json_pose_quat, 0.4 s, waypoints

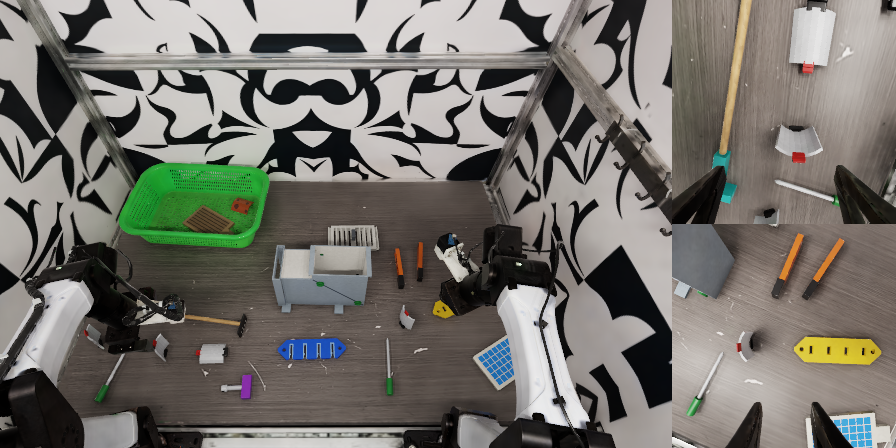R 261 -307 175, 38 17 -91, 42 -91 0, 32. L 214 328 105, 8 -18 -98, -99 -11 -6, 78. Camera -108 -57 884, 62 -1 -79, -1 -100 1
{"right": {"position": [0.261, -0.307, 0.175], "rotation": [0.046, -0.954, -0.210, -0.207], "gripper": 0.032}, "left": {"position": [0.214, 0.328, 0.105], "rotation": [0.039, 0.739, -0.667, 0.090], "gripper": 0.078}}

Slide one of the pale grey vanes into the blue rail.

{"right": {"position": [0.261, -0.307, 0.176], "rotation": [0.046, -0.954, -0.211, -0.210]}, "left": {"position": [0.199, 0.330, 0.101], "rotation": [0.061, 0.739, -0.667, 0.066]}}
